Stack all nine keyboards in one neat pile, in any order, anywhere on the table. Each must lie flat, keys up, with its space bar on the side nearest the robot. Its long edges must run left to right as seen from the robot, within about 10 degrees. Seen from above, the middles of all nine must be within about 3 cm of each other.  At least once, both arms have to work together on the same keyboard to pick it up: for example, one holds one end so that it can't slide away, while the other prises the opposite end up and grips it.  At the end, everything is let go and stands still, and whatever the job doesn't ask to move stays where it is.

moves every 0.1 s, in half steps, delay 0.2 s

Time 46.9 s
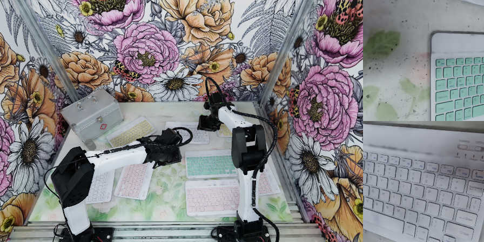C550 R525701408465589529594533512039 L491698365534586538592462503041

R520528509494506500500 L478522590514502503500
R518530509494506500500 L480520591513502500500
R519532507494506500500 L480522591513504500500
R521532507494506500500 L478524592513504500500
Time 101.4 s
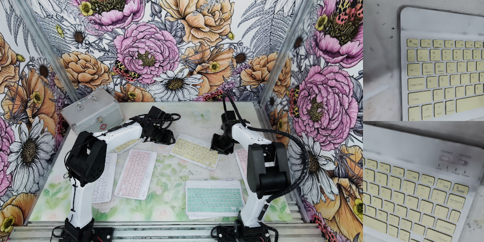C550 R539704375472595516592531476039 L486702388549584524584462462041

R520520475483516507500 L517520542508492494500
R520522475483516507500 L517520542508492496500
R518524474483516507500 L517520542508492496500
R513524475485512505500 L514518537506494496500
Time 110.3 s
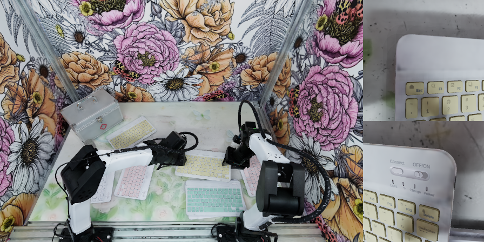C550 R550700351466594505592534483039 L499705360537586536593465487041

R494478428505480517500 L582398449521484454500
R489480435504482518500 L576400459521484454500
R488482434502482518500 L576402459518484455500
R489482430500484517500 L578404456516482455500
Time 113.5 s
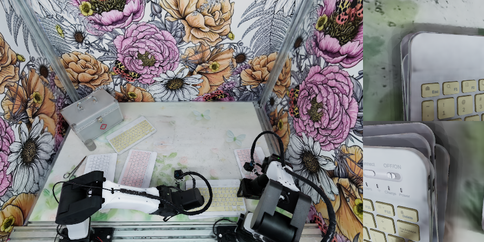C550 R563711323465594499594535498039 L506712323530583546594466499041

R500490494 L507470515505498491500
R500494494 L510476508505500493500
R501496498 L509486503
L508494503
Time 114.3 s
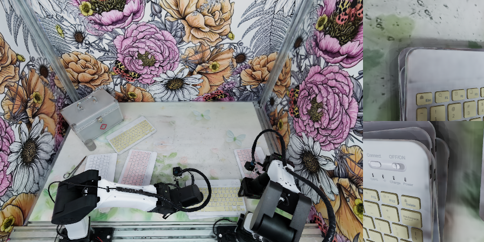C550 R564709323466594498594534498039 L506708325532581548593464500041

L504498499
hold
hold
hold
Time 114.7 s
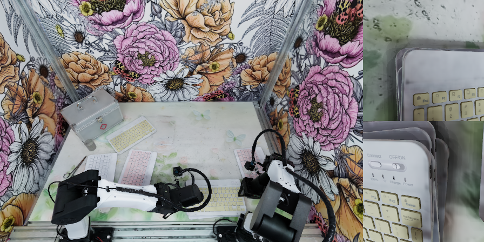C550 R564708323466594498594534498039 L506708325533581548593463499041

R501486503 L503484499
R501472503 L502472501
R500452500 L498452499
R496442494 L494440498
R506460496488506504500 L491454497
R519482500480514508500 L486478497
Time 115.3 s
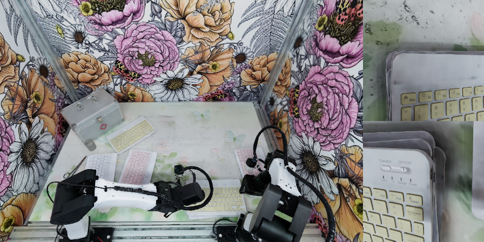C550 R565702325468595502595532499039 L508702326535580549592461499041

R539504510469526510500 L480504495497500508500
R551516518462534512500 L480514495497500509500
R553518523462534510500 L484512496497500508500
R546518519467532509500 L487510495497500508500
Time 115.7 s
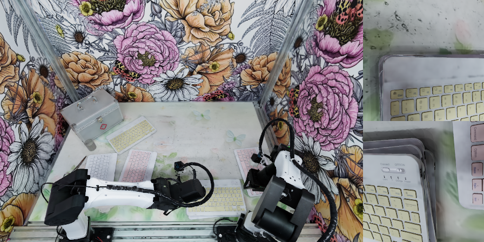C550 R571700329464593495593535488039 L508698326535580549592460499041

R536516511469528508500 L489508496
R519510500476522506500 L492506497
R512512496478518507500 L496504499
R508512494478516507500
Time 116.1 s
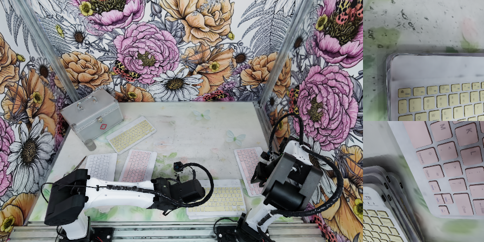C550 R579703334461591490589535471039 L507699326533581549593463499041

R510514495478516507500
R510514495480516508500
R506512494481514506500
R506512494483514507500
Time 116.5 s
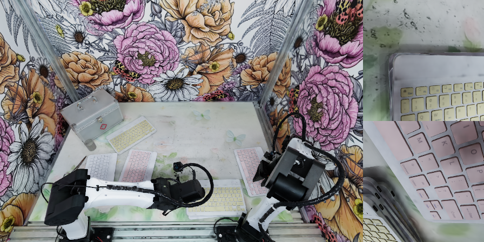C550 R581704335459590487587535464039 L506699326532581548593463499041

R506512494483514507500
R505512493483512507500
R499508491485510507500
R494506487487506506500
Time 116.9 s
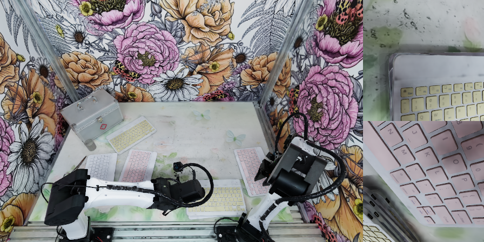C550 R584706337457589486585534459039 L506699326532581548593463499041

R493504485487506506500
R493504485487506506500
R492504487487506506500
R494504487490504505500
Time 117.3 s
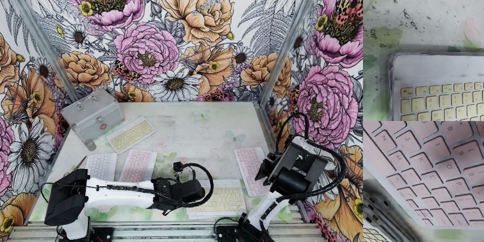C550 R584706337457589485584534457039 L506699326532581548593463499041

R496502492495502502500
R498500495
hold
hold
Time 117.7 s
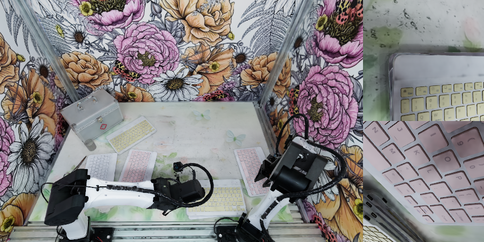C550 R583706335455588483582533454039 L506699326532581548593463499041

hold
R497528497
R493554495
R499564497
R508562507504498495500
R518546521510498489500
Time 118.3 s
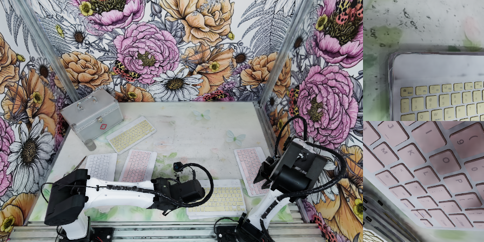C550 R582711333453586480582534453039 L507699325533581548593463499041

R523536525515498488500
R522526540519500488500
R523522555524500487500
R529522580531502486500
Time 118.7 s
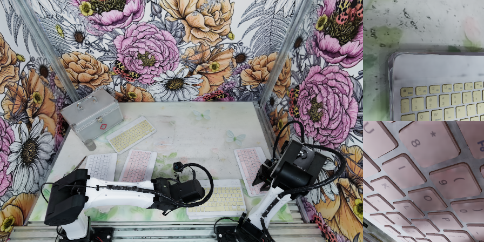C550 R583715334455588482582533454039 L507699325533581548593463499041

R533520603538504484500
R536518625543502481500
R534516637545502480500
R532516641545502482500
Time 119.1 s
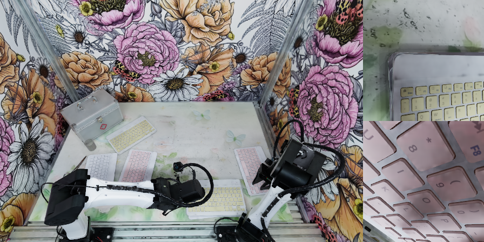C550 R584715338457589485582532453039 L507699325533581548593463499041

R530514640544504484500
R529514638544504484500
R527516639547504483500
R524516630544502484500
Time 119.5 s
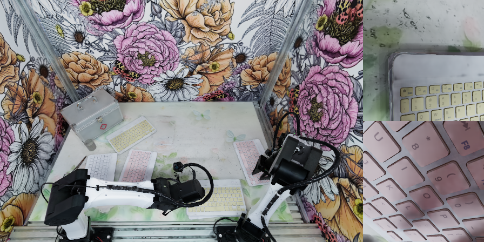C550 R586715350462592493583531454039 L507699325533581548593463499041

R522518623543500486500
R517518602536500489500
R513520581529498491500
R507514558521498495500
